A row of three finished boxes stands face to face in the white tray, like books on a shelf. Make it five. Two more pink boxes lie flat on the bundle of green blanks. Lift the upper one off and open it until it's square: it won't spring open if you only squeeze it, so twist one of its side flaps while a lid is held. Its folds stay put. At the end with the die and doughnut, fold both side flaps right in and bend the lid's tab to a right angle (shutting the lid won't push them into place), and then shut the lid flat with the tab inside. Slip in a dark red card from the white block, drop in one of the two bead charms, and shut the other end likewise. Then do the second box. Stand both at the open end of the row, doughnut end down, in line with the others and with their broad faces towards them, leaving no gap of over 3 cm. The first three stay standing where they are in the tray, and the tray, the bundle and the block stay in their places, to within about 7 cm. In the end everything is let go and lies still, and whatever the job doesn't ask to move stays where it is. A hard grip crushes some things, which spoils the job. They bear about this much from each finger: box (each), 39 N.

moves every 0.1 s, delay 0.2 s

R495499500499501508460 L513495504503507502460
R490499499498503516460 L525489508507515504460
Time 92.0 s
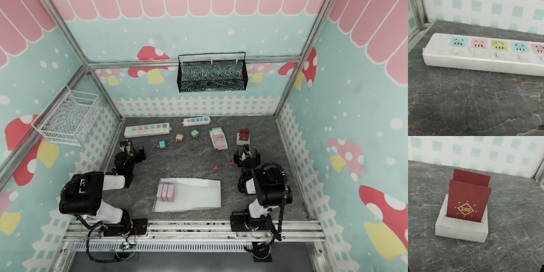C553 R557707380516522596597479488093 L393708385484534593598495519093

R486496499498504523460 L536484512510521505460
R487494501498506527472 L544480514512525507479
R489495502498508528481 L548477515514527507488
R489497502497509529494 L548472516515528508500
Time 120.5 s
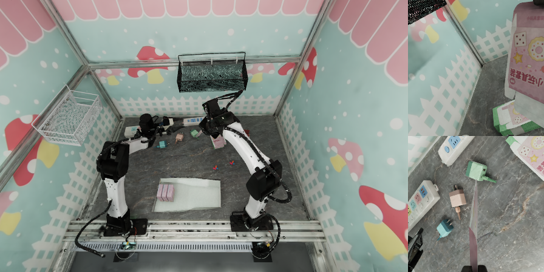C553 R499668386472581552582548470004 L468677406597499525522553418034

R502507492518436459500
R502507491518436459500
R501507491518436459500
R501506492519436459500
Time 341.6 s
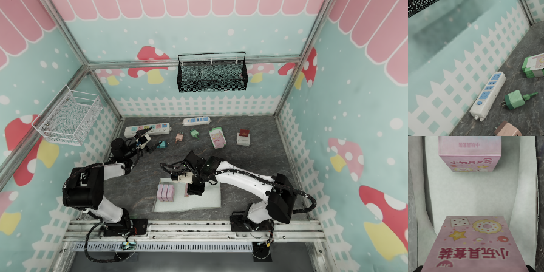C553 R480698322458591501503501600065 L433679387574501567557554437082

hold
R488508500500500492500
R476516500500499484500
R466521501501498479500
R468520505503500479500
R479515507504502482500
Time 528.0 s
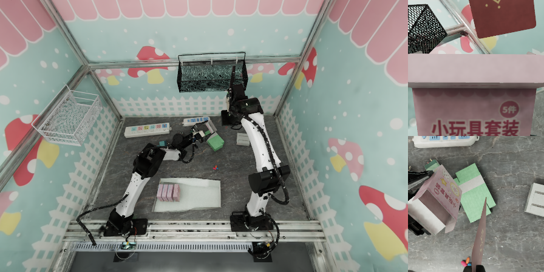C553 R524654387482585550598511517001 L507683405586465537551562441064

R480494489510473491500
R480497490510473491500
R480498493509475492500
R482501498507480494500
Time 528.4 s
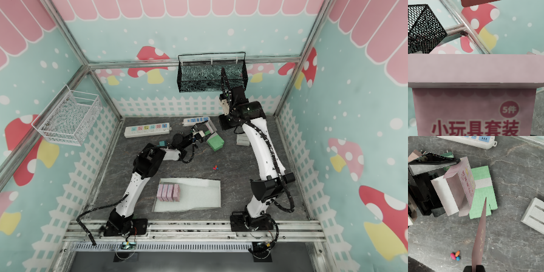C553 R521650380477582553592499540001 L507683405586465537551562441064

R483507504505486496500
R484513508503490498500
R484515510502493499500
R484513512502494500500
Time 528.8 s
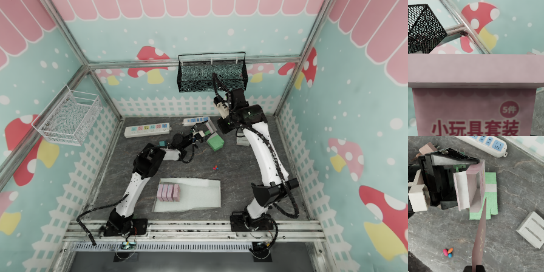C553 R518649377474580554583491555001 L507683405586465537551562441064

R484511512502495500500
R485511512502496500500
R487511511502496500500
R490511510501497500500
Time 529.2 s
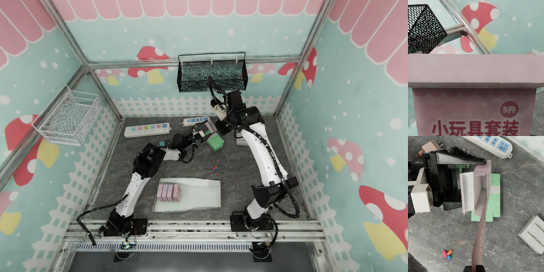C553 R516651378472580554581489558001 L507683405586465537551562441064

R492508509
R492506509
R492506508
R493506508
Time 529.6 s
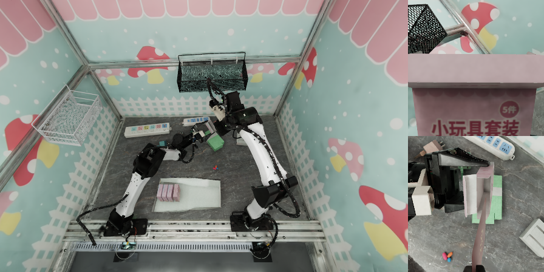C553 R515652378472580553580489559001 L507683405586465537551562441064

R494506507
R495506505
R496505504
R497505503
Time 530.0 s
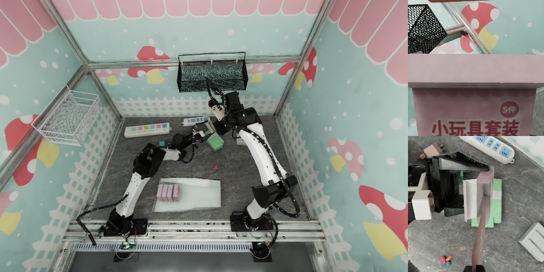C553 R514652379471579555580488559001 L507683405586465537551562441064

R498505502
R499504501
hold
hold
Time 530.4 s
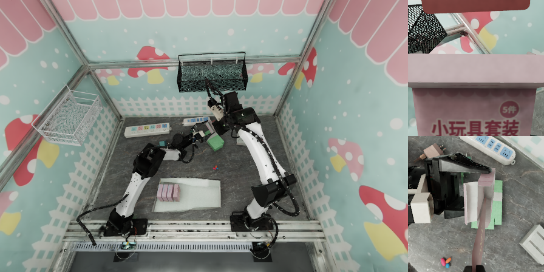C553 R513653380471579554579488560001 L507683405586465537551562441064

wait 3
R500502502
R499504505
R499504506
R498505507501500500500
R498505507
R499504507
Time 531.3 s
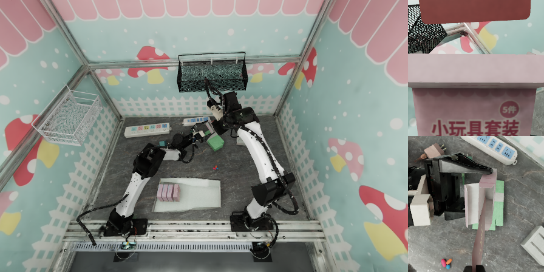C553 R513655381471579553579489560001 L507683405586465537551562441064

R499501506
R500500504
R500500503
hold
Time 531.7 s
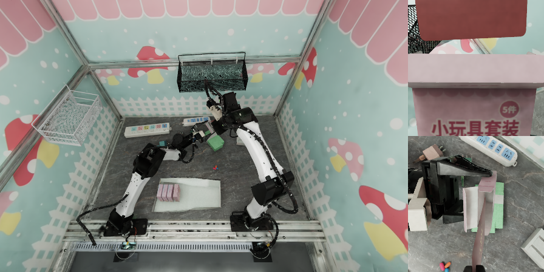C553 R512656383471579554579488560001 L507683405586465537551562441064

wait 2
R500503502
R500505503499500499500
R499508503
R499508504498500499500
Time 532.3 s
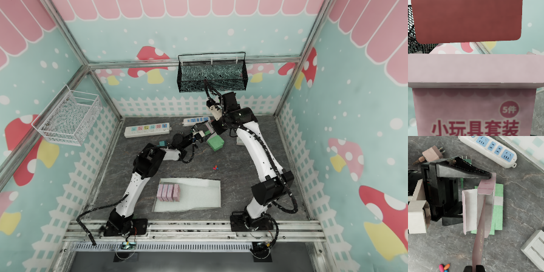C553 R512656383471579554579488560001 L507683405586465537551562441064

R499505502
R500503502
R500504502501500500500
R500505503503500500500
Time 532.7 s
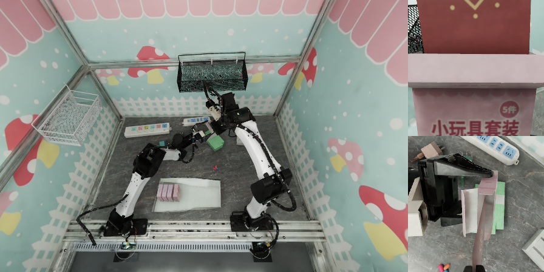C553 R512659384471580552579489561001 L507683405586465537551562441064

R499507503504500501500
R500503502505500501500
R502500500506501501500
R502497500506501501500
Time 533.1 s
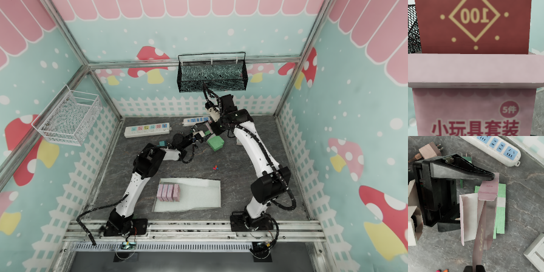C553 R511663387471579553578488561001 L507684405586465537551562441064

R503494498505501501500
R503492498504501501500
R503491497503501500500
R504490496503501500500
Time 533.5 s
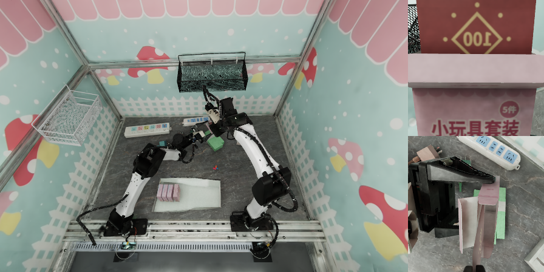C553 R510665387470578555578487561001 L507684405586465537551562441064

R504490496503501500500
R504490496503501500500
R504491496
R503493498
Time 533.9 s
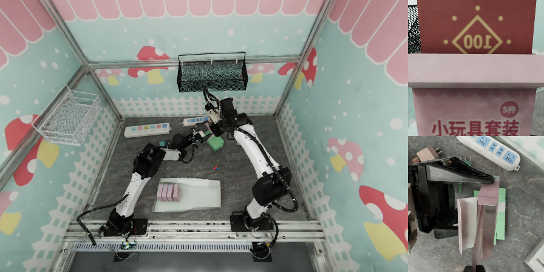C553 R510665387470577556579487561001 L507684405586465537551562441064

R502498499
hold
hold
hold
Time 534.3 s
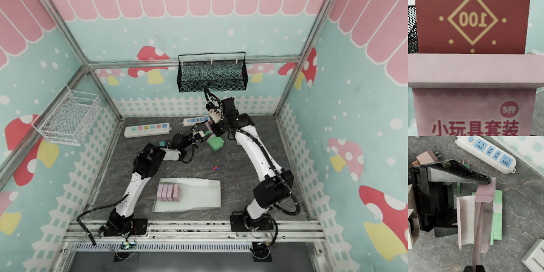C553 R511662386470576558579486560001 L507683405586464537552562441064

R497509506
R495516511
R495515511
R493517514
R493518516500501500500
R493520516
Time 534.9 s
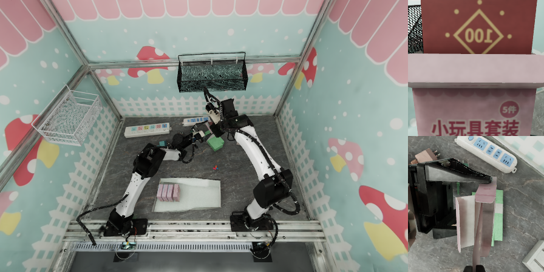C553 R511664387470576558579486560001 L507683405586464537552562441064

R493518514
R493515513
R493514512
R494515511500501500500
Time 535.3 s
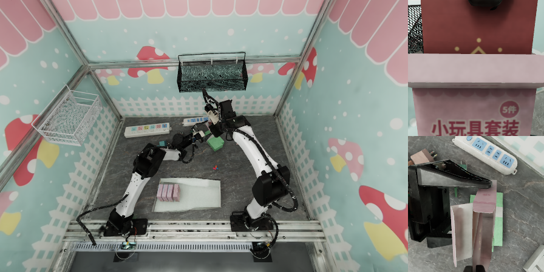C553 R509668390470575559579485560001 L507683405586464537552562441064

R494516510
R494516510
R494512510
R495511509
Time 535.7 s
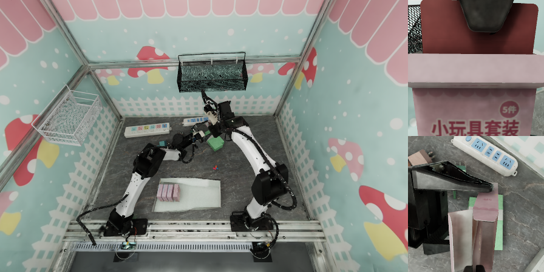C553 R509671392470575559579484559001 L507683405586465537551562441064

R496509507
R496508505
R497508505
R497509505
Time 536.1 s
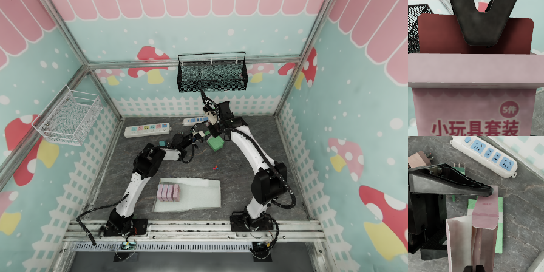C553 R508671393470575560579484559001 L507683405586465537551562441064

R497508504
R498505502
hold
hold
hold
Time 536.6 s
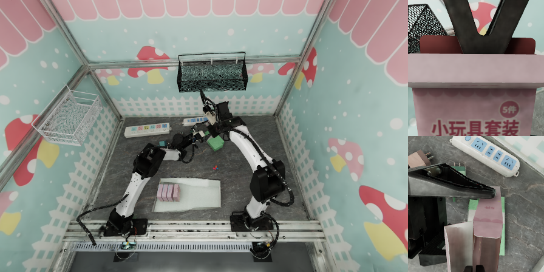C553 R507673394471575559579485559001 L507683405586465537551562441064

hold
R500500500500500499511
R500500500500500499511
R500500500500500499508
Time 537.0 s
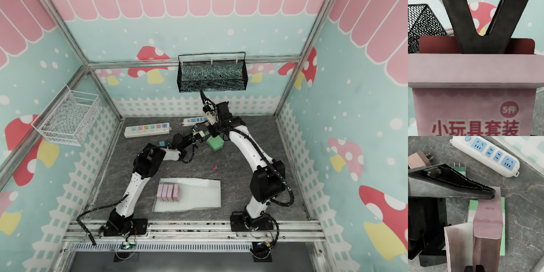C553 R507673394471575559579485559002 L507684405586465538551562441064

hold
hold
hold
hold
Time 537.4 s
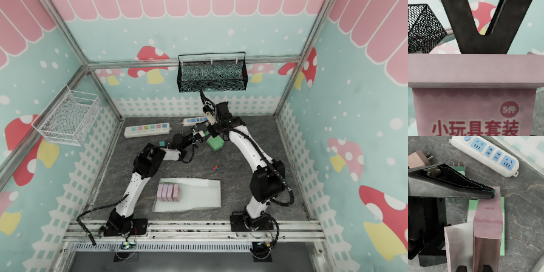C553 R507674394471575559580485559011 L507684405586465538551562441064

hold
R501497499
R502495498
R507483488
R512472478
R519470468500494503532
R525469461500488505532
R527486461499482507518
R524512463495477507500
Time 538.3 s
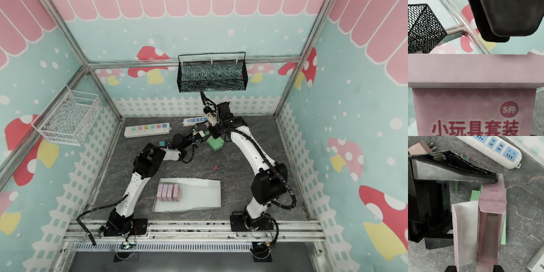C553 R511668388469576557578485561043 L507684405586465538551562441064

R516531464492473508500
R511534466493470509500
R507529467495469511500
R504525468498468511500
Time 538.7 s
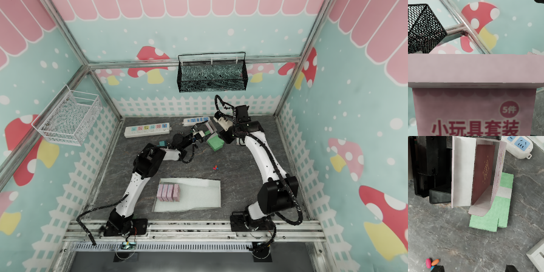C553 R522676380457578545567494574043 L507684405586465538551562441064

R500528470498467512500
R497535472497467511500
R494542474497468511500
R491542475498469511500
